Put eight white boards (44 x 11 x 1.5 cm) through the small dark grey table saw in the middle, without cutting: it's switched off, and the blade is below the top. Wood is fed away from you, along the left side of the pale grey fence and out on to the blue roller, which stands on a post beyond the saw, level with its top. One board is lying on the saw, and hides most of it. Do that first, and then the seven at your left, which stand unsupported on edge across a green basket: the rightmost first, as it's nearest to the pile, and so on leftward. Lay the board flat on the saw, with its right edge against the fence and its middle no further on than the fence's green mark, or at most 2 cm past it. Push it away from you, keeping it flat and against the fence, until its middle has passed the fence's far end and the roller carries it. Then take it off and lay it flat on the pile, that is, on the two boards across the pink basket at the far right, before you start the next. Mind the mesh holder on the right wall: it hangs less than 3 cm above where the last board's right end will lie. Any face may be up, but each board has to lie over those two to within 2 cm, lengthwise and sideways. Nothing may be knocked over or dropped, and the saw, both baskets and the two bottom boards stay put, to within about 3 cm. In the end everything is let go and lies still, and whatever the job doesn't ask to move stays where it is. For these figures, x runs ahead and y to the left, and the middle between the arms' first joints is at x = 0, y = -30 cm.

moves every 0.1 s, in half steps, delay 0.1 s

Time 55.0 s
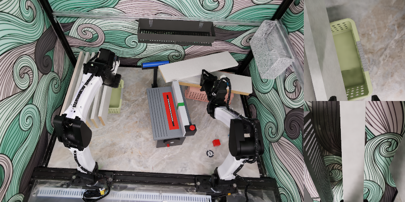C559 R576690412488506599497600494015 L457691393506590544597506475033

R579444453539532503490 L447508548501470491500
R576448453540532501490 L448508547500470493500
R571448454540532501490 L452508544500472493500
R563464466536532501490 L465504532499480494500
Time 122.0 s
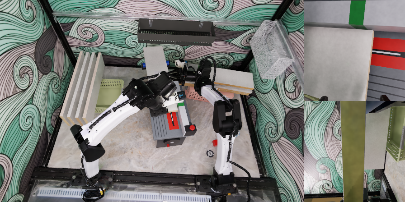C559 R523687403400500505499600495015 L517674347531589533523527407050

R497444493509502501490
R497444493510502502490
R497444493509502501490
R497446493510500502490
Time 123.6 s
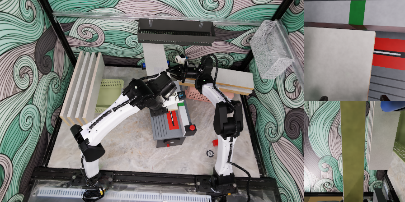C559 R522678402400498504498600500015 L517674347531589533523527407050

R500510503
R500510503
R499510504
R498510503
R502512526499518502490 L489500509500494497482
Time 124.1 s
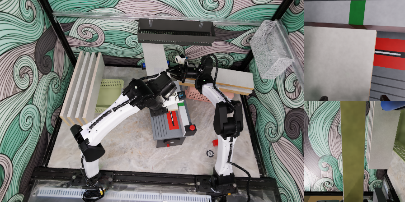C559 R522678401400498504498600500015 L517674347531589533523527407050

R504512547499534502490 L476502520499488494482
R511510561500550503490 L457504531499480492490
R519510567500560503490 L439494538501474488500
R532504559502564504490 L429484543501468484500
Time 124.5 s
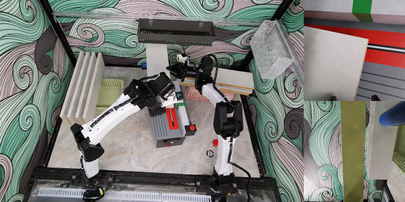C559 R523679407401498516498600501015 L514679349527591533526526407033

R542484549507566505490 L426480543503466482500
R534460528512550504490 L451482529501476484500
R540434516521546505490 L451488529500476486500
R546430508521546505490 L448492532499474484500
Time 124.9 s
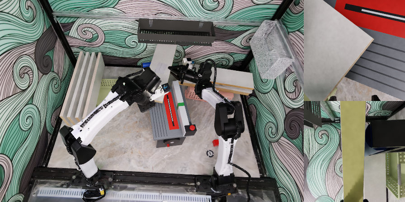C559 R527686414409501542499600496015 L502679356525590537541525412033

R543438501521540505490 L449492528499476484500
R544434499521540505490 L439490535500470486500
R548430497523542506490 L437488534501470484500
R548428494523540506490 L438490533500472486500
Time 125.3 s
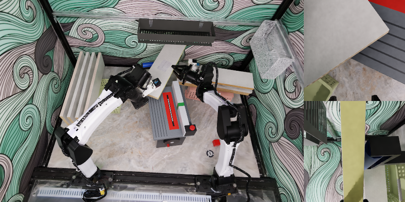C559 R532686416419502559499600495015 L494682362523590538552522418033

R551420494525540506490 L433492536500470486500
R554414496527540507490 L435492537500470486500
R555414495527540507490 L436494536500470486500
R561414494526540508490 L430494537500468486500
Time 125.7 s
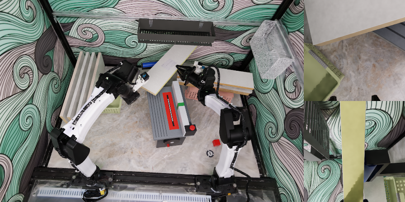C559 R538686417431503572499600494015 L482684369519590540565519427033

R568414494526540508490 L430494537500468486500
R571414493526540508490 L430494537500468486500
R579414492528542509490 L429494538500468486500
R586414489528542509490 L429500538500466486500
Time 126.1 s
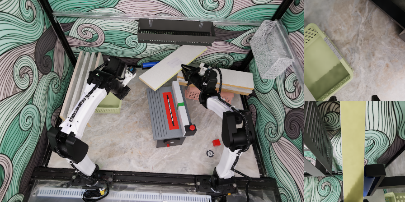C559 R546685417444504583499600494015 L470685376515589542577516439033

R587414487528542509490 L430504541498466486500
R591414481529542511490 L431512542496466488500
R595414476531542512490 L432516545496466488500
R593416472531540512490 L434510546496468488500
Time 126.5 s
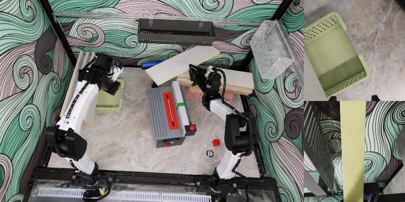C559 R557685418461505592499600494015 L458687382511590543587512453033

R596418467532540510490 L432504548499468487500
R599420459535540510490 L431500550501468488500
R594422456536538508490 L436498546501470488500
R592426452536536508490 L437496544502470490500
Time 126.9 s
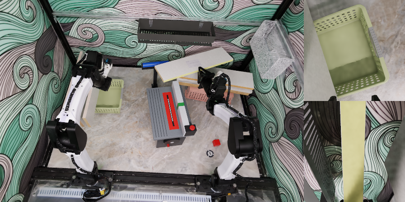C559 R571687415479506598497600494015 L446691389506591542594508468033

R592430449537536506490 L437496544502470490500
R587432446537534504490 L439498543502470490500
R585440447537536504490 L436498546502470490500
R584448449538540502490 L435500545501470488500
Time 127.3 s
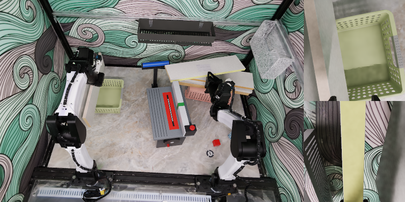C559 R584691409495505600496600494015 L435693395503591542598505482033

R573446455539536500490 L444498539500474490500
R561462465534538500490 L466496520500482493500
R553480473528538498490 L487494505500490493500
R541484480526534498490 L498492496499494494500
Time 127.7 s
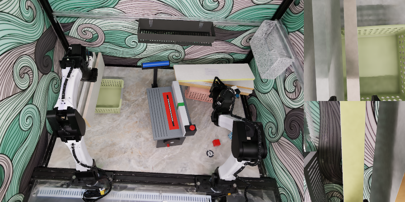C559 R594695405512503599497600498015 L427694402500591542600503493033

R532508486518532498490 L500492497499496494500
R517516490514528500490 L501490498501496496500
R507512493516524499490 L500490497
R506502492516520499490 L500490500
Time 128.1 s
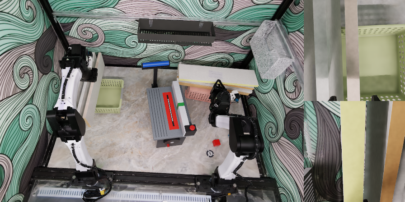C559 R598702405526504596498600496015 L427694401500591542600502494033

R509488491518518498490 L500492500
R510482492519516501490 L500494500
R511486495517514500490
R509490497514512500490
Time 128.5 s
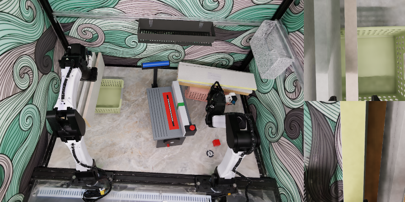C559 R597705405532504595499600497015 L427693401501591542600501495033

R508494499513512499490
R508498499510512500490
R508504499507512500490
R508502496506512499533
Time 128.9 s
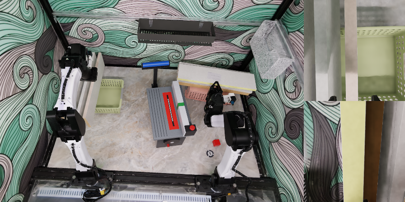C559 R597706405534501594499600499015 L427693401501591542600501495033

R509502494506510499533
R509504494503508500526
R507528490493506500500
R506530492493504500500
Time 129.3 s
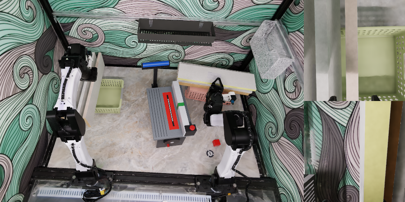C559 R597702406536496593499600504048 L427693401501591542600501495033

R504530491493504500500
R504528491493504500500
R504526491493504500500
R504526491493502500500
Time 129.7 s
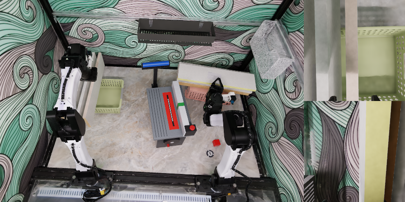C559 R598702406537496593499600504048 L427693401501591542600501495033

R505526493493502500500
R501526496493500500500
R500524500491500499500
R497524500491498499500
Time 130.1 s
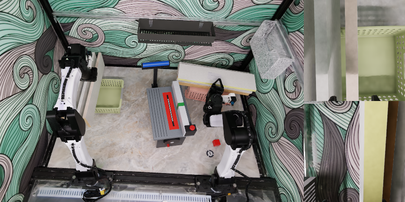C559 R598703405539495592499600505048 L427693401501591542600501495033

R497520500491498499500
R497518500493498500500
R499516502493498500500
R498512503
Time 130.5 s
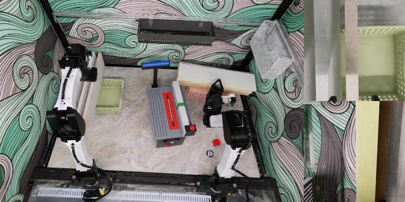C559 R598704405539497592499600504048 L427693401501591542600501495033

R496508502
R496504502
hold
hold
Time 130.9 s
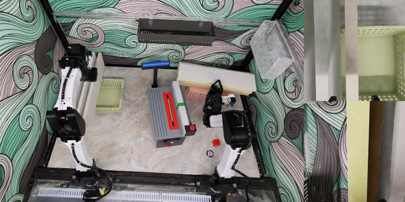C559 R598706405539499592499600501048 L427693401501591542600501495033

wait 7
R498500486500496500500
R495504472500492500500
R491506460500492500500
R490492454506494499500
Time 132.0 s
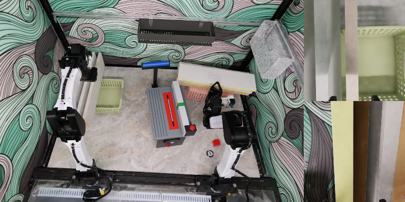C559 R597709403537502593500600497048 L427693401501591542600501495033

R493474468510498500461
R497474481510500500461
R500462493512500501480
R499462494512500501500
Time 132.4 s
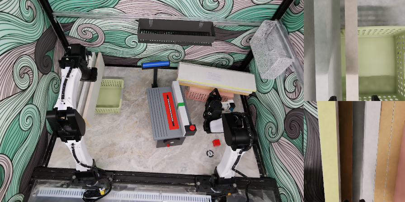C559 R597712398535504593500600496010 L427693401501591542600501495033

R499464494510500500500
R499464494510500500500
R502472501510500500500 L498508499
R503490509507500500500 L497518500
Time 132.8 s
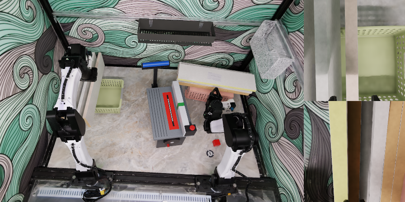C559 R597709398535501594500600499009 L427694401501591542600501495033

R504502522 L497524500
R504506532 L498522503
R505510538 L498518506
R506516536 L500514507
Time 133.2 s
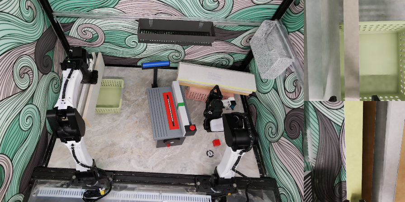C559 R597706400535497594499600503009 L427699400501592540600500496033

R508522535493500500500 L500510507
R509522536493500500500 L500510507
R509524536491500499500 L498508506
R509524536491500499500 L499508504
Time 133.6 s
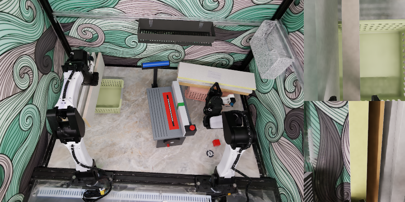C559 R597705404535496594499600505009 L427702401501591541600501496033

R510526531491500499500 L499506504
R509528526491500499500 L499504504
R508528510491500499500 L499500504
R504528498491500499500 L499498504
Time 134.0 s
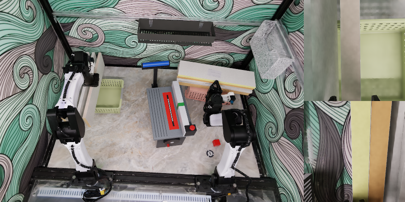C559 R597705407535496594499600505009 L427704401501591541600501496033

R494516474491490499500 L500496503
R485508455491482499500 L499496502
R483492454494480498500 L500496500
R483468469501478498521 L500496500
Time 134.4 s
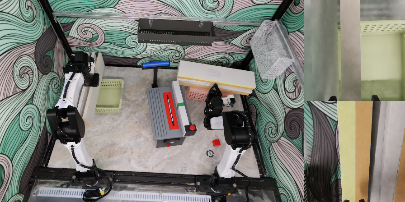C559 R596707402530499595499600501009 L427704401501591542600501496033

R483470479498480499521 L500496500
R485484482494480498511
R486494485494484498500
R489502488491486499500
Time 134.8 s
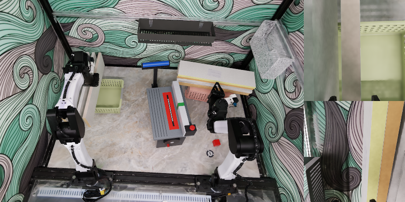C559 R594699398521496598499600505029 L427704401501591542600501496033

R490510490491488499500
R494506491491490499500
R496504492493490500500
R495502489493492500500
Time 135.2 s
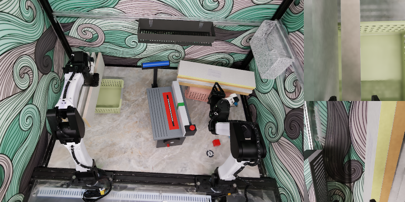C559 R592697396515496599499600504029 L427704401501591542600501496033

R499506492493494500500
R501512496493496500500
R503516500493498500500
R503518500491500499500
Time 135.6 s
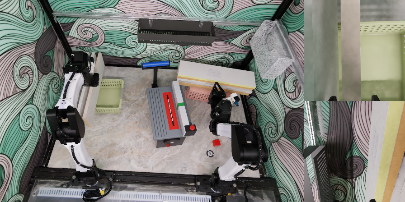C559 R591696395512496599499600504029 L427704401501591542600501496033

R504516501493500500500
R504516501493500500500
R504512501
R503508500
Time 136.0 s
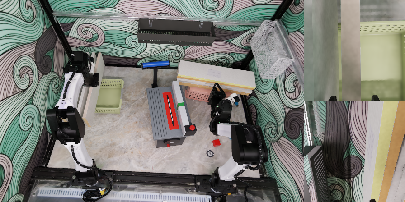C559 R591697395511498599499600502029 L427704401501591542600501496033

R501504498
hold
hold
hold
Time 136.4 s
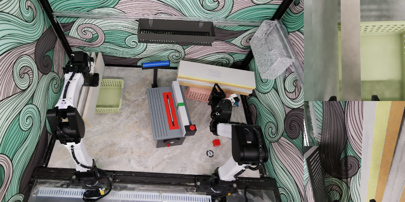C559 R591698395511500599499600500029 L427704401501591542600501496033

hold
L497500500500500500493
L496500499500500500493
L497500500500500500470
L497500500500502500473
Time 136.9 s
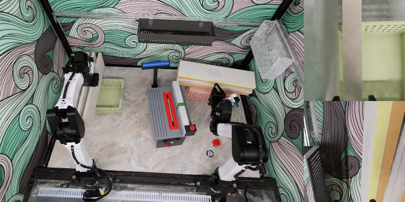C559 R591698395511500599499600500029 L426704401501591542600501496021

L500500500500502500486
L500500500500502500486
L500500500500502500486
L502474501
L503448500
L508418499
L513394506
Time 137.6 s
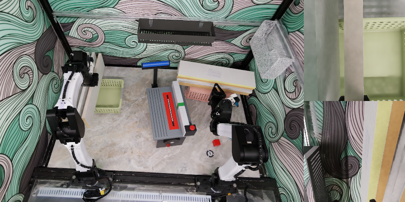C559 R591698395511500599499600500029 L426702400501592539600501495015

L511410512510500500490
L509440511510500500490
L505476506
L505484506
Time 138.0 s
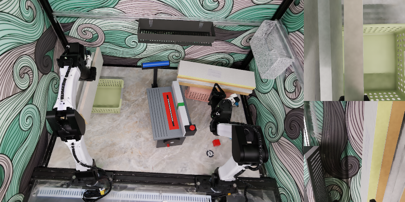C559 R591698395511500599499600500029 L426692400501592540600501495015

L506480516508498499490
L507476522512498501490
L504476522512500501490
L503478519512500501490
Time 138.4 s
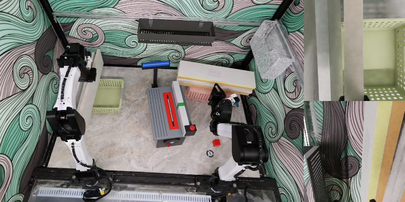C559 R591698395511500599499600500029 L427692399501592538600500495015

L502484514510498500490
L502492511506498499490
L501494506
L500496503
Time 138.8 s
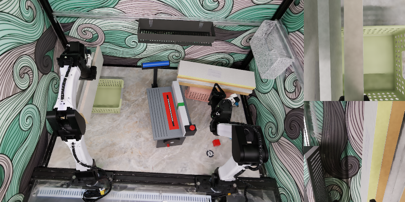C559 R591698395511500599499600500029 L427690401501591542600501496015

hold
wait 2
L518490488502500487490
L536482474502500472490
L556470454501498460490
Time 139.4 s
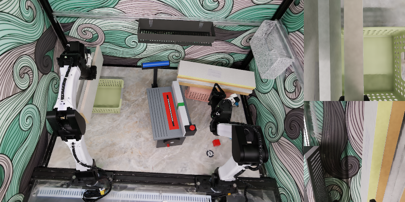C559 R591698395511500599499600500029 L428690401503591542600499496015

L569456436501498450490
L575442423503498446490
L579436418504498445490
L568450430502500452490
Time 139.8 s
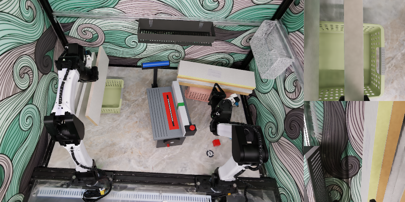C559 R591698395511500599499600500029 L436686395519588543598480499015

L570456434502500452490
L573460437501502450490
L575466435498502450490
L580456434501502450490
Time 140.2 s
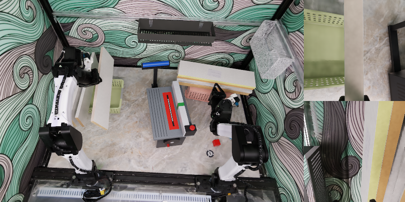C559 R591698395511500599499600501029 L443680386533583545592462502015

L585448435505502447490
L583448436505504447490
L586446436505504447490
L590446438506504446490
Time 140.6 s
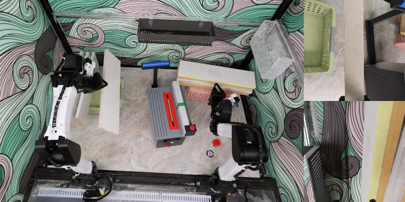C559 R591698395511500599499600501029 L452675377546575547584446504015

L587450441505504447490
L590450441506504446490
L589446445506502446490
L583448451509502448490
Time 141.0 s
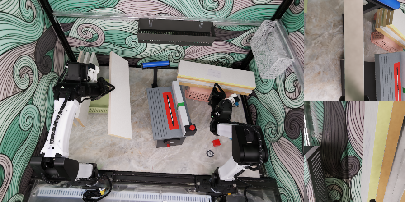C559 R591698395511500599499600501029 L463670369558565550573431505015

L586446453509502448490
L587446456512502448490
L580448463513502450490
L580448466515500450490
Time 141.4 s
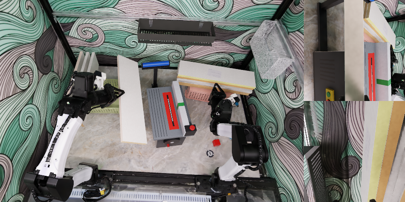C559 R591698395511500599499600501029 L475666360568551552558418505015

L578448472517496451490
L568450479519494455490
L569450482519494455490
L570450488522492454490
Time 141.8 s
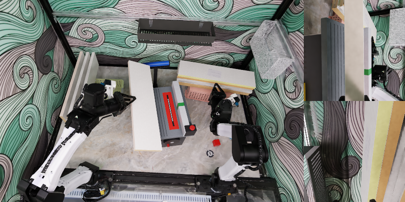C559 R591698395511500599499600501029 L488666352577539551543410505015

L557450496523490460490
L562456495522492462490
L562458499521492463490
L547454506523492467490
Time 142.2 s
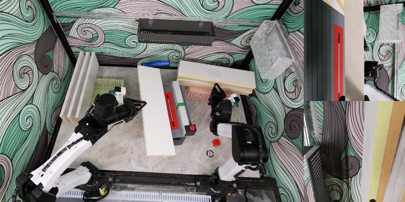C559 R591698395511500599499600501029 L499668348580530552532406504015

L551470511521494473490
L555484519519496477490
L541484521518494481490
L539490517515496481490
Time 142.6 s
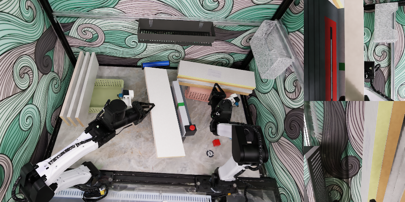C559 R591698395511500599499600501029 L508672348581526553528404503015

L537488514517496480490
L534500511515498486490
L529520511510498492490
L520532507504500508519
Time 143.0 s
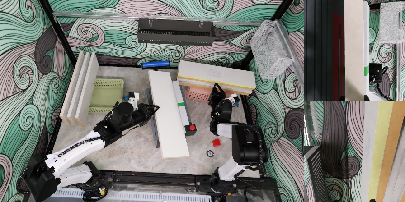C559 R591698395511500599499600501029 L512677349580526553529404504015

L519550504497500525519
L516556499494502540519
L505548496495502550500
L495542494493502556500
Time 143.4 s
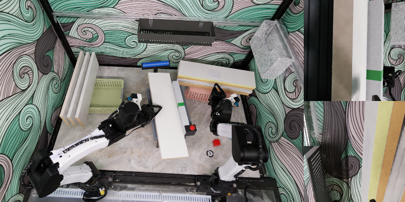C559 R591698395511500599499600501029 L515682350576536554539408507035

L484550491491504562500
L470556487489504565500
L457564485486504569500
L446568479484504572500
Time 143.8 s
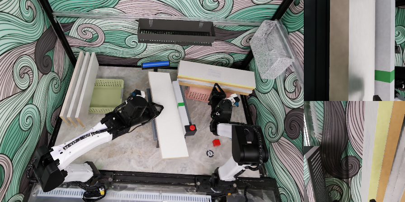C559 R591698395511500599499600501029 L515682350567553552558419508036

L437570478483504576500
L442544467488512572514
L449516457494522569514
L462500446500530559508
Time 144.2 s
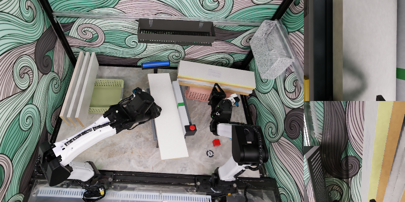C559 R591698395511500599499600501029 L511682348553570548577436509046

L465504442503534556500
L464536436501536562500
L467548435500538566500
L474548433503540566500
